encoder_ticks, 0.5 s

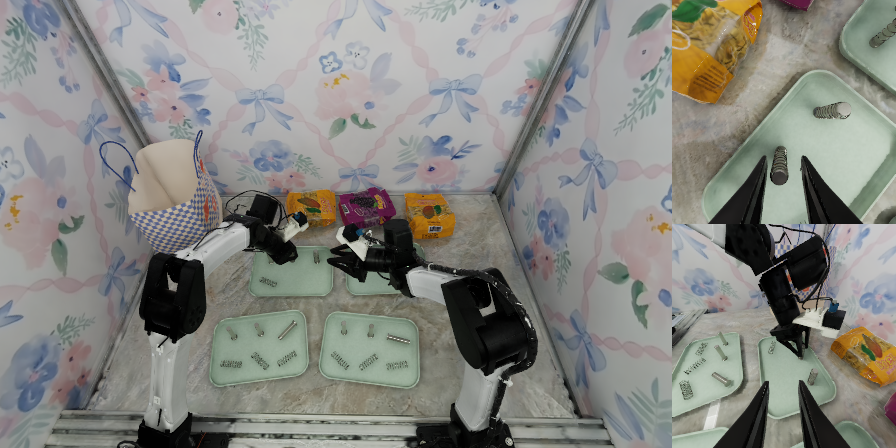R joints 18 105 56 25 -52 -20, 396 -40 156, 30 92 -25, 95 -30 0, 31. L joints -19 129 104 -39 15 28, 489 90 52, 29 -38 -88, -78 -63 2, 35. Camera -103 -56 878, 64 1 -76, -3 -100 -3
2248,3248,2689,2332,1458,1816,31,1832,3519,3227,1603,2220,2371,35

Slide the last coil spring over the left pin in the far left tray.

2250,3244,2683,2339,1469,1062,31,1855,3487,3350,1394,2280,2545,36
